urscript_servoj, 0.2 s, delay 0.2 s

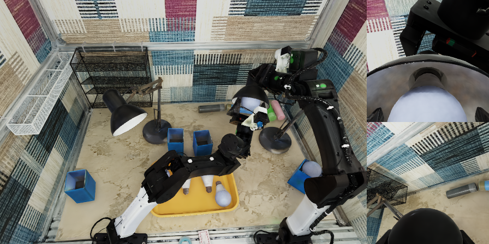R joints 9 97 121 -50 -17 33, 457 -192 417, 80 41 -44, 8 -80 -60, 59. L joints -61 129 99 70 -37 43, 375 -166 368, 83 -26 50, -15 -96 -25, 86. Camera -163 71 886, 65 0 -76, 1 -100 0
servoj([0.1530, 1.6863, 2.1091, -0.8712, -0.3014, 0.5742]) # right
rq_move(93) # right
servoj([-1.0704, 2.2595, 1.7253, 1.2267, -0.6422, 0.7527]) # left
rq_move(18) # left

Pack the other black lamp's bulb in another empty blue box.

rq_move(145) # right
servoj([-1.0694, 2.2555, 1.7226, 1.2235, -0.6415, 0.7523]) # left
rq_move(93) # left
